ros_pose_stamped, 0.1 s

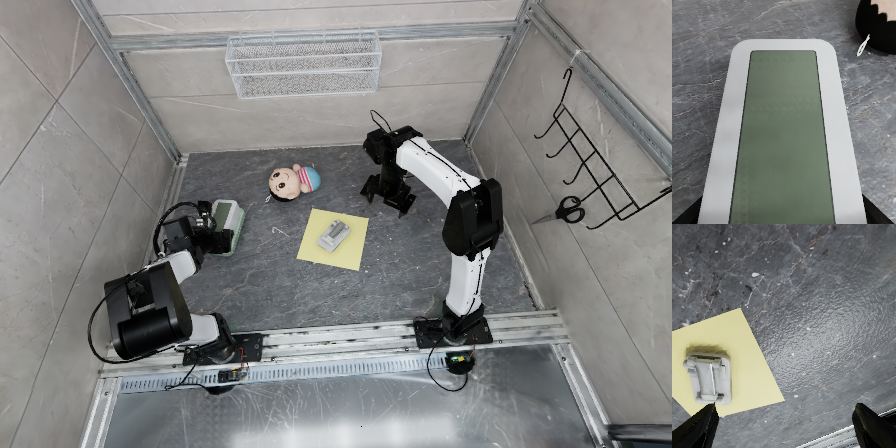R 331 -159 143, -2 -1 -100, -57 -82 2, 91. L 332 348 62, 74 -13 -66, -17 -99 1, 74. Camera -184 19 871, 54 -3 -84, -7 -100 0
right_pose: {position: {x: 0.3314, y: -0.1591, z: 0.1428}, orientation: {x: 0.955, y: -0.298, z: -0.006, w: 0.008}}
right_gripper: {position: 0.0908}
left_pose: {position: {x: 0.3315, y: 0.3480, z: 0.0617}, orientation: {x: 0.907, y: -0.074, z: 0.413, w: 0.039}}
left_gripper: {position: 0.0744}

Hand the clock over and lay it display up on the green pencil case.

right_gripper: {position: 0.0909}
left_pose: {position: {x: 0.3267, y: 0.3469, z: 0.0493}, orientation: {x: 0.907, y: -0.074, z: 0.413, w: 0.039}}
left_gripper: {position: 0.0331}
